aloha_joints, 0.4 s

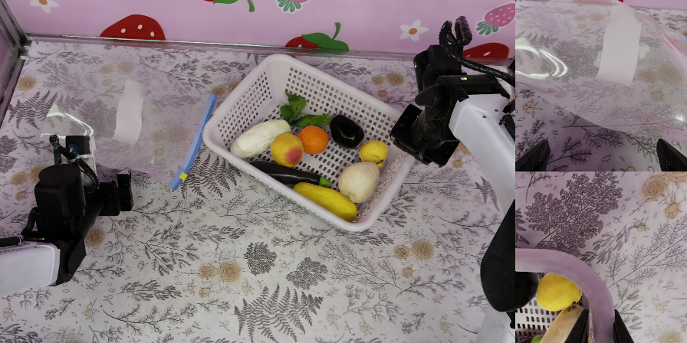R joints 6 116 97 -58 3 38, 442 -271 103, 25 -6 -97, -53 -84 -9, 19. L joints -2 91 25 34 -4 -5, 384 293 57, 85 1 -53, 4 -100 4, 89. Camera -17 4 839, 48 0 -88, 5 -100 2
[-0.033, 1.584, 0.438, 0.588, -0.065, -0.079, 0.96, 0.110, 2.023, 1.701, -1.013, 0.060, 0.659, 0.20]

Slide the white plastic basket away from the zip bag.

[-0.330, 1.604, 0.646, 0.324, -0.398, -0.101, 0.84, -0.046, 1.938, 1.564, -0.952, 0.044, 0.537, 0.17]
